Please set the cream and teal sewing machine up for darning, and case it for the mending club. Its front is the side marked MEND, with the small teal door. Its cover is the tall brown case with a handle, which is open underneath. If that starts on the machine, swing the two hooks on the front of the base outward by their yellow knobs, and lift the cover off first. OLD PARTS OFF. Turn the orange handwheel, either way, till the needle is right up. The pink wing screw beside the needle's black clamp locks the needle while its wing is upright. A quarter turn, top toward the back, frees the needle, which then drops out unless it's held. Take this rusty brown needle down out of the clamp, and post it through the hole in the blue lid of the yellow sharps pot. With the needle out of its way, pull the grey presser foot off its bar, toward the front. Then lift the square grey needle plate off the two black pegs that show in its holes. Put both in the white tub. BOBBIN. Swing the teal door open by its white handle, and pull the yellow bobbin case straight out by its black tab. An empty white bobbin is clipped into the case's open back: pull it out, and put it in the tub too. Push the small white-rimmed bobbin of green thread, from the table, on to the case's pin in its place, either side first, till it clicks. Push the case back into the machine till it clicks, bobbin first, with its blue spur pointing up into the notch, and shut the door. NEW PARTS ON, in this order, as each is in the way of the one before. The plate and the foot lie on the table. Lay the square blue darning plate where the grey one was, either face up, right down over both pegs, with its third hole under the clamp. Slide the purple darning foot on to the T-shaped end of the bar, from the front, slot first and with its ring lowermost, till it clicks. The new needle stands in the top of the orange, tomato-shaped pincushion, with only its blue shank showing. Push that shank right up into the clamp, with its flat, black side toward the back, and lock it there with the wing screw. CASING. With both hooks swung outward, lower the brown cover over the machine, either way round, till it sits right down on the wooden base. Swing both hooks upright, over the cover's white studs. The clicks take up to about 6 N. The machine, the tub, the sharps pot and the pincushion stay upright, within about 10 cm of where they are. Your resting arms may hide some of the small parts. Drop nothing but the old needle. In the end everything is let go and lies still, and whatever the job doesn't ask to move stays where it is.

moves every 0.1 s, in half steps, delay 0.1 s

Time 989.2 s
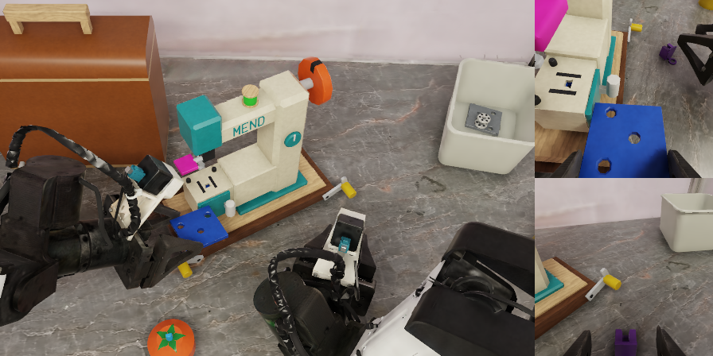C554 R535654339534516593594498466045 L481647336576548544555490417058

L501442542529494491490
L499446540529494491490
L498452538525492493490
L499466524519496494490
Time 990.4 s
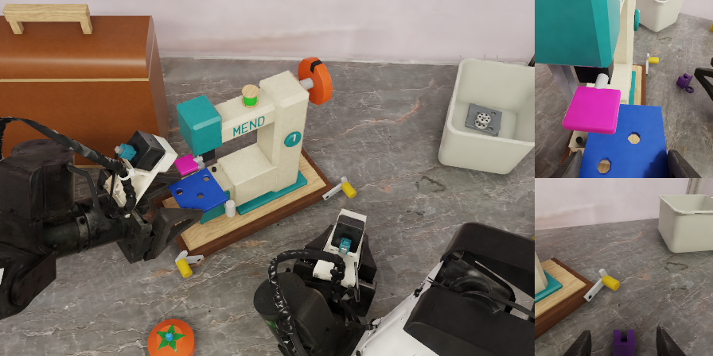C554 R535654339534515593594498466045 L480639342575538553558500419058

L501506494
L500504498
hold
hold
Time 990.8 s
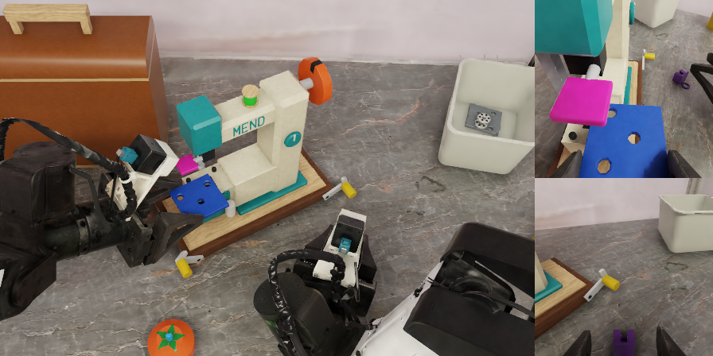C554 R535654339534515593594498466045 L480640342575540552558498418058

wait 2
R497506508502498504500 L503496508504500498490
R496512514505498509500 L506496515509502495490
R498520520503498508500 L510500519509504495490
R499522522503496508500 L512506521509504495490
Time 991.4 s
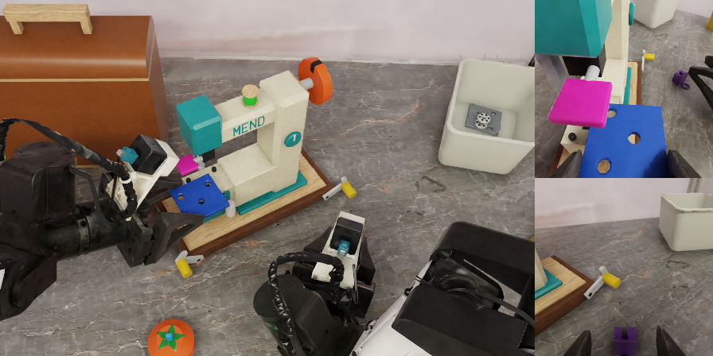C554 R535657339534515593594498466045 L481641342576539552557499418058

R501518524503496508500 L511510523507504495490
R501518524503496506500 L511508525507502495490
R498508518503496506500 L509498523507502495490
R498506518503498506500 L508488521509500495490
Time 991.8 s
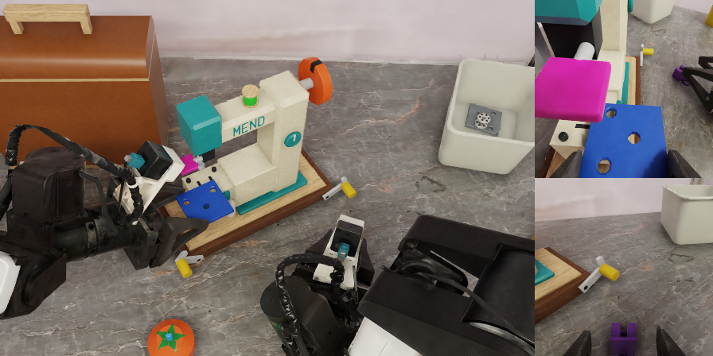C554 R536661341534516593594497466045 L482646343577539550555497417058

R496504516503498506500 L506480519509500495490
R496502516 L506482519508500497490
R496504516501498506500 L506484517508500497490
R494502519503498506500 L506484517508500497490
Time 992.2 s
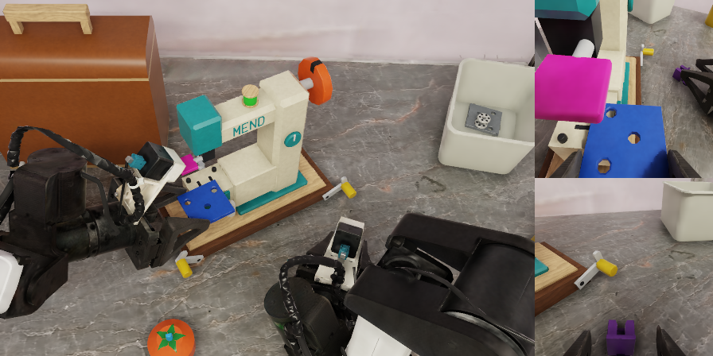C554 R537663342534516593594497466045 L482645344577538551555498417058

R496508520 L504486515506500497490
R496510520502498504500 L503490510
R496504518 L502494504
R492498517502498504500
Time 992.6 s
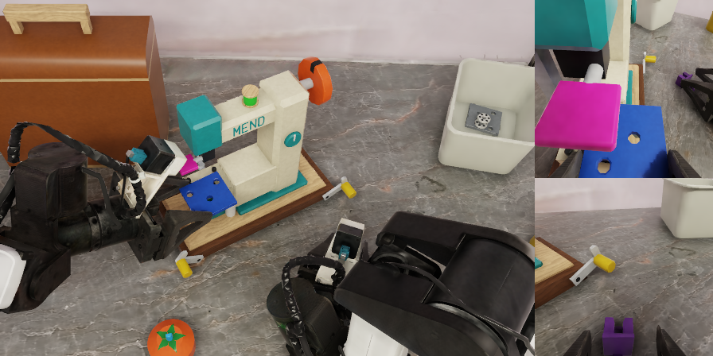C554 R538665343534516593594496466045 L483643345578536551555499417058

R492498513
R492498513
R495498511
R493498511
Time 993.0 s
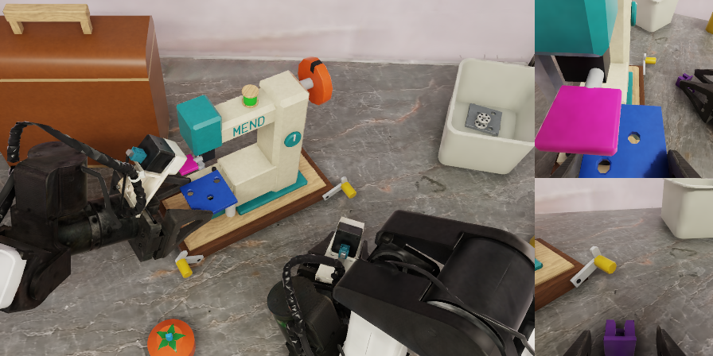C554 R537665343534516593594496466045 L483643345578536551555499417058

R495498509
R495498507
R498500504
hold
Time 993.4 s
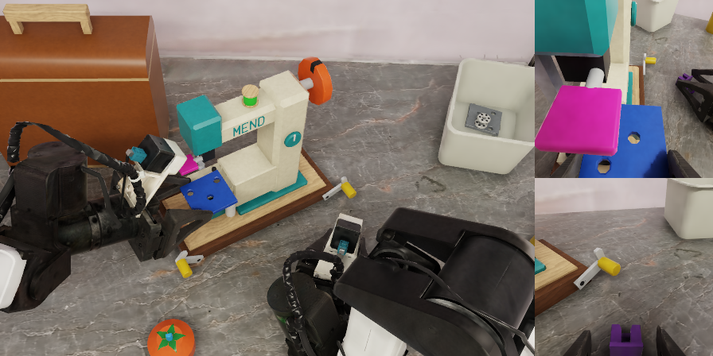C554 R537665344533516593594497467045 L483643345578536551555499417058

hold
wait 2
R500498500502500502491
R500498500502500502491
R500498500500500502482
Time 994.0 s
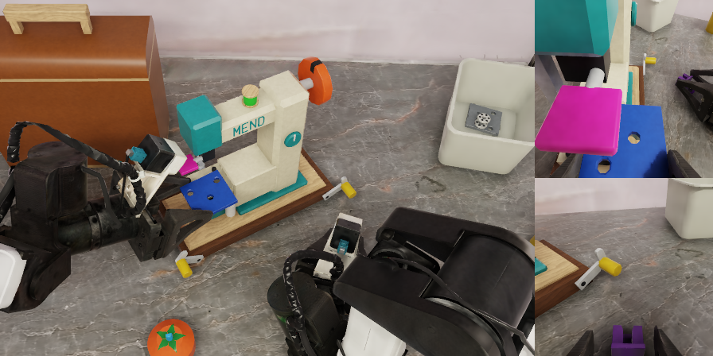C554 R537665344533516593594498467037 L483643345578536551555499417058

R500500500500500500482
R500500500500500500482
R500500500500500500486
R500500500500500500488
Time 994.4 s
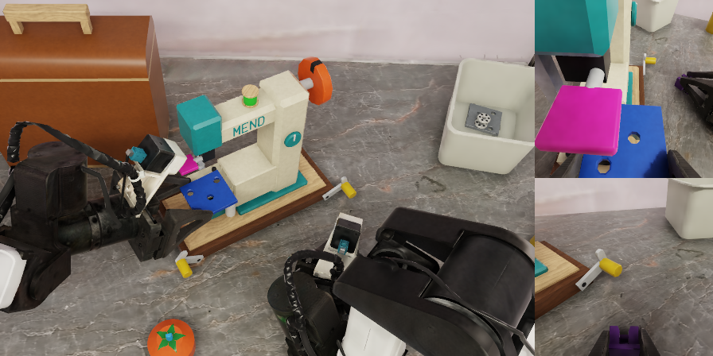C554 R536665344533516593594498467020 L483643345578536551555499417058

R500500500500500500491
R502500500500500500491
hold
hold
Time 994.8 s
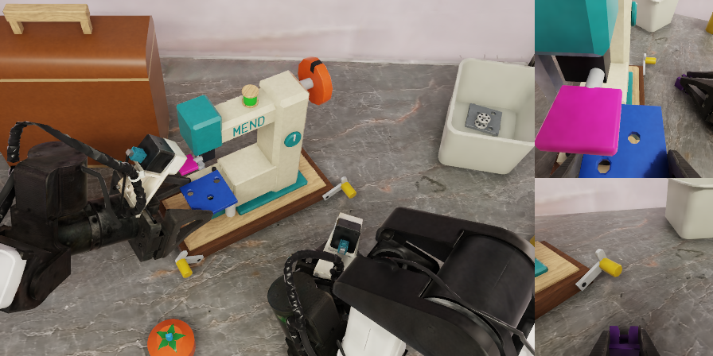C554 R537664344533516593594498467020 L483643345578536551555499417058

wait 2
R502486498496500496490
R504472496495500493490
R500452498496498498490
R494436499502496502490
R478434497504488504490
R465440492502478504490
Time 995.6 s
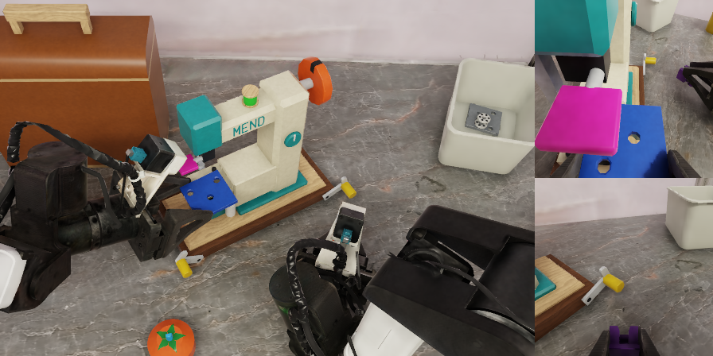C554 R535655345530515594595501469020 L483643345578536551555499417058

R448450484502464500490
R430452478504454500490
R416456474504446498490
R410452473506444501490
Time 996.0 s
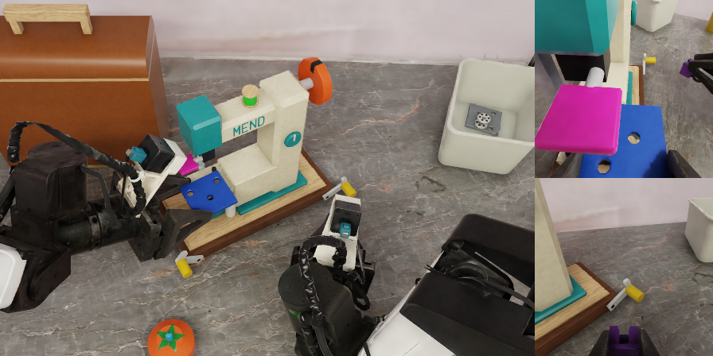C554 R529652343515516598599499485020 L483643345578536551555499417058

R408446473508442503490
R409444469508442503490
R409444467508442503490
R411444467508444503490
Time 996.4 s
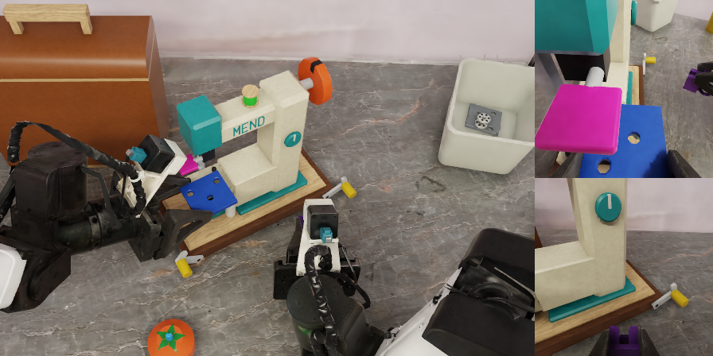C554 R516646339486515598599498515020 L483643345578536551555499417058

R431454474507456505490
R439460473505460505490
R445464473505464505490
R447460474505466505490
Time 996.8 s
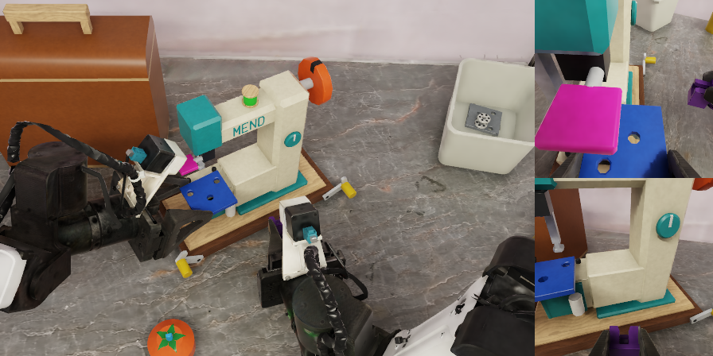C554 R508643337469514594595499532020 L483643345578536551555499417058

R458466477505474505490
R458464477506474503490
R454462477506472503490
R458456479507474505490
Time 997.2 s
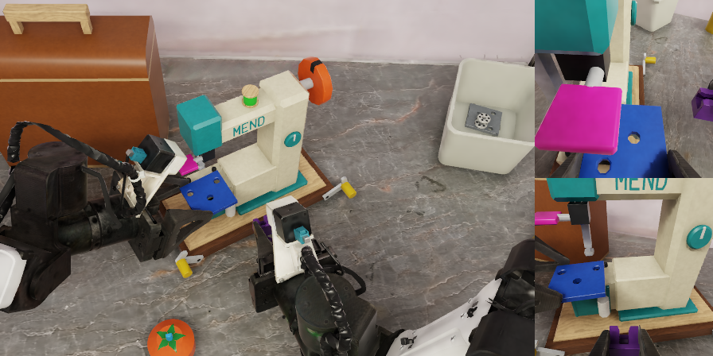C554 R505642335461514591592498540020 L483643345578536551555499417058

R462452483507478507490
R471458487507484507490
R477462491507488507490
R483464494505492507490
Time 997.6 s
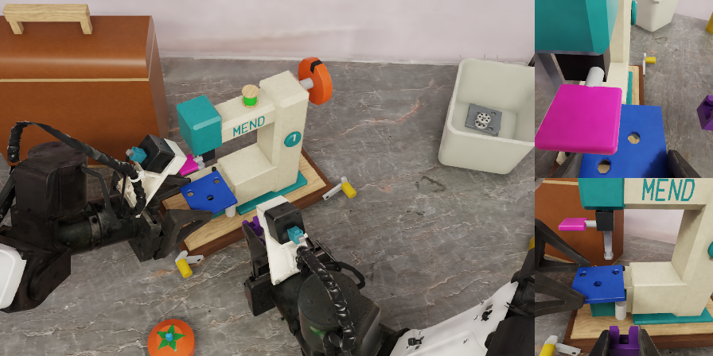C554 R502640334454514588588497547020 L483643345578536551555499417058

R485466494505494509490
R486464496505496509490
R486464496507496509490
R488468497505496509490
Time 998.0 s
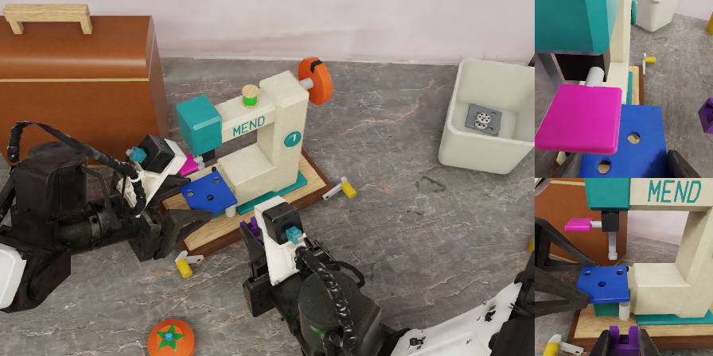C554 R501638333453513587588498548020 L483643345578536551555499417058

R490478497503498506490
R494488497
R496494498
hold
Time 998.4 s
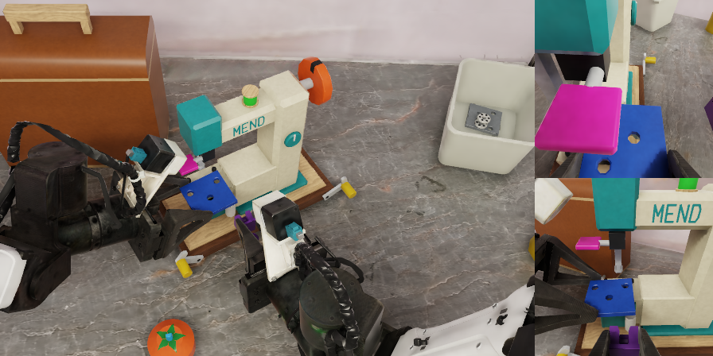C554 R500636333451510587587499549020 L483643345578536551555499417058

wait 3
L498504502498500502490
L496508504
L493506509
L492502513
L494500515
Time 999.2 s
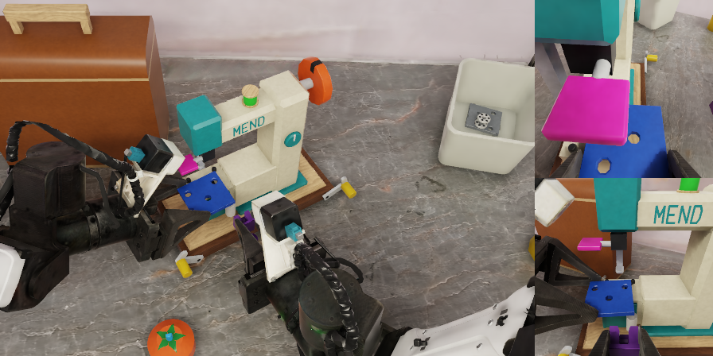C554 R500636333451510587587499549020 L481644346577537551556498417058

L496496518
L497490522
L497488524506502503490
L500490518506502503490
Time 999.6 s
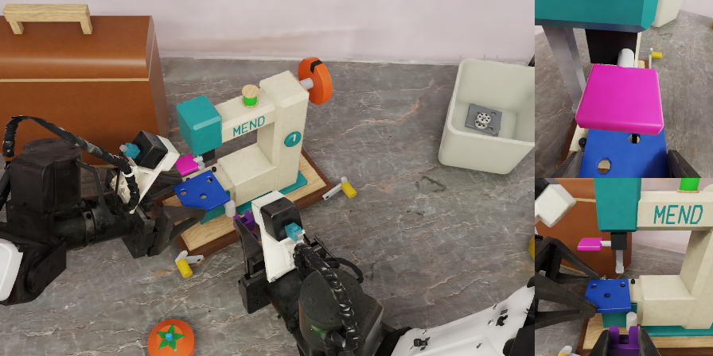C554 R500636333451510587587499549020 L480644347578538551556496417058

L500492516
L501496512
L501496512
L501494512
L501494512
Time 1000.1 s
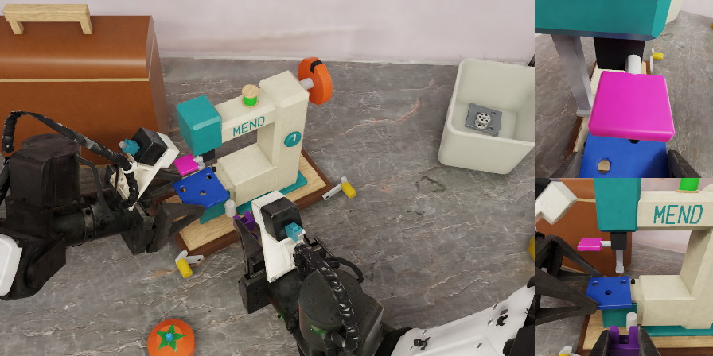C554 R500636333451510587587500549020 L480644348577538551556497417058

L501494508
L502496504
hold
hold
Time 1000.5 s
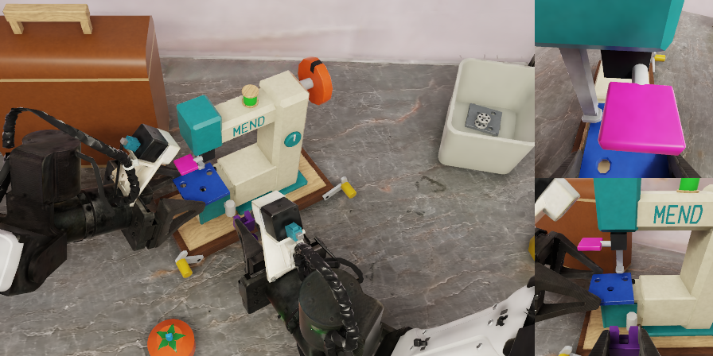C554 R500636333451510587587500549020 L480644349577537551556499417058

hold
L501502506
L503502510
L504502515
L502500516
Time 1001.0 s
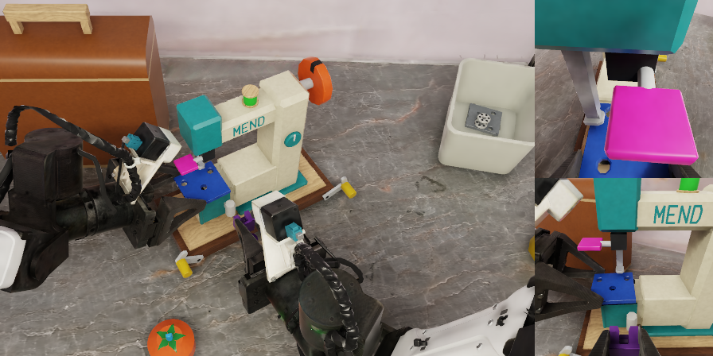C554 R500636333451510587587500549020 L481644351577537551556499417058

L502500516
L502502514
L501502508
hold
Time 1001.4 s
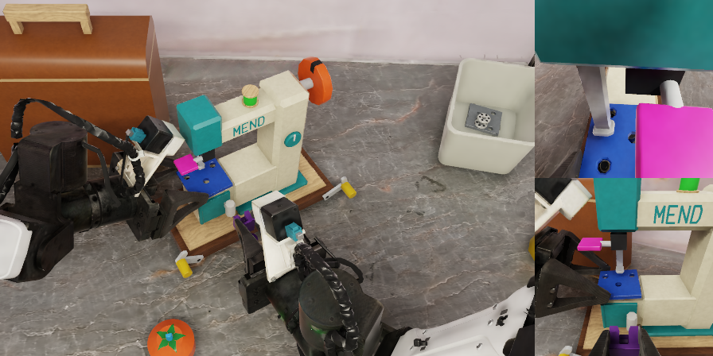C554 R500636333451510587587500549020 L481644353577537551556499417058

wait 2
L502500502
L502504502502500500490
L502510500
L502514500
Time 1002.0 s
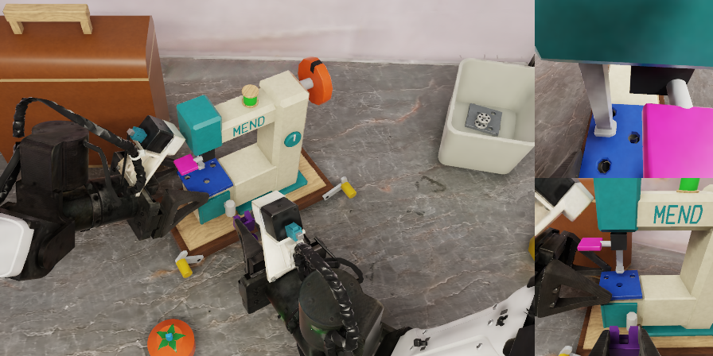C554 R500636333451510587587500549020 L481645353577538551555499417058

L500512500500500500490
L500508500
L498506500
L500506500
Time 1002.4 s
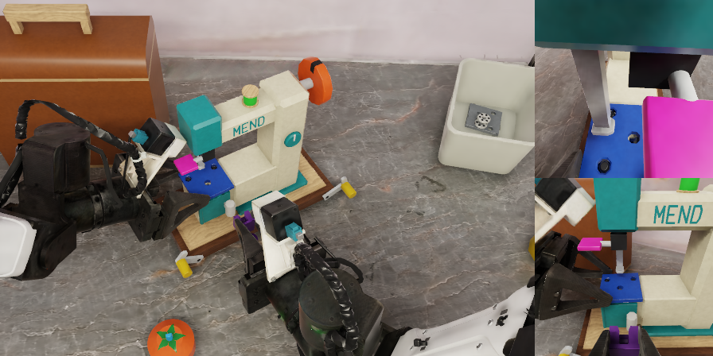C554 R500636333451510587587500549020 L481646353578537551555499416058

L500506500
L500506500
L498506500
L498506500
L498504500
L498504500
L498504500
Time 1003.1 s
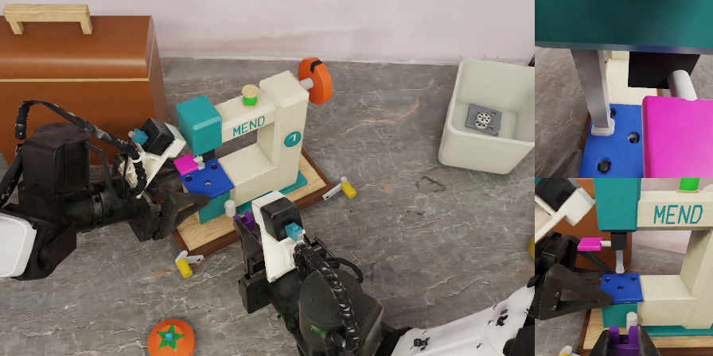C554 R500636333451510587587500549020 L481646353578537550555499416058

L498504500
L498504500
L498504500
L500502500
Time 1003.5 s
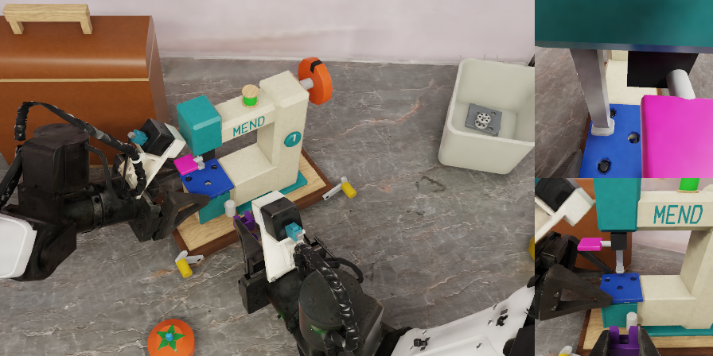C554 R500636333451510587587500549020 L481646353578537551555499416058

L500500502500500498490
L500500500500500498515
L500498500500500500515
L498498502500500500511
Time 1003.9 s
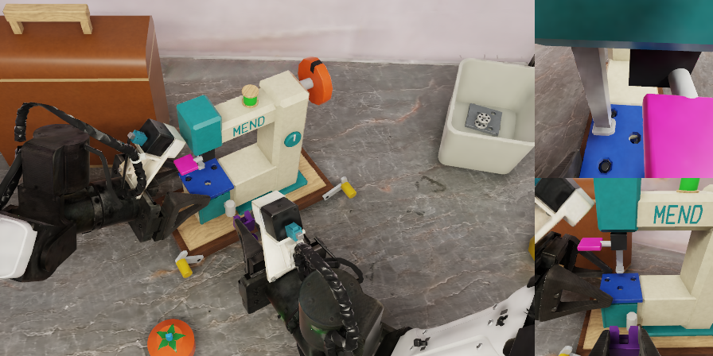C554 R500636333451510587587500549020 L481647354577537552556500417071

L502492498
L502492496
L503490494
L495482487500506496500
L486474478498506496500
